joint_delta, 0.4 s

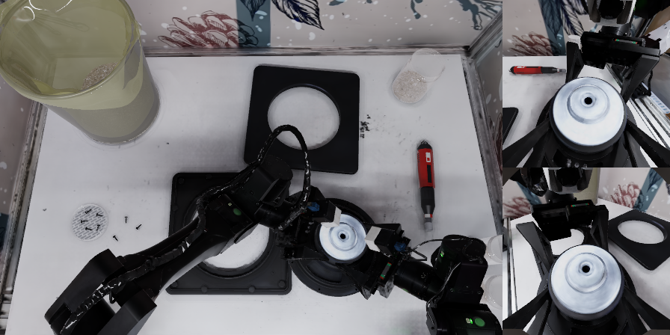R joints -4 48 19 -17 -50 -33, 220 -189 127, 49 74 -47, 80 -59 -9, 93. L joints -45 116 73 0 55 30, 246 -135 125, -28 -87 -40, -96 25 13, 94. Camera 147 2 848, 31 1 -95, 0 -100 -1

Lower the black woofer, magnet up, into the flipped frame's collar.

R663563520734548601459 L552367370599517510459
